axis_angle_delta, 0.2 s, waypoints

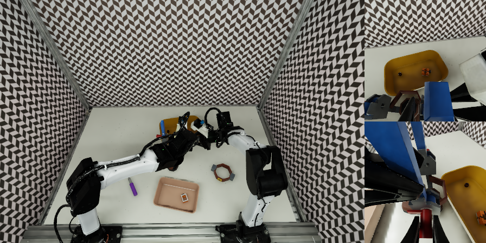R 371 -97 156, 12 90 -42, 98 -17 -10, 14. L 368 -60 214, 88 -16 -45, -17 -98 0, 29. Camera -114 -56 892, 63 0 -77, -1 -100 -1

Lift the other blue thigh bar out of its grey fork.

right position: 0.0 0.0 0.0; rotation: 0.67 -0.66 0.34 0.2; gripper: 0.0
left position: 0.1 0.1 0.0; rotation: 1.00 -0.02 0.05 0.4; gripper: 0.0
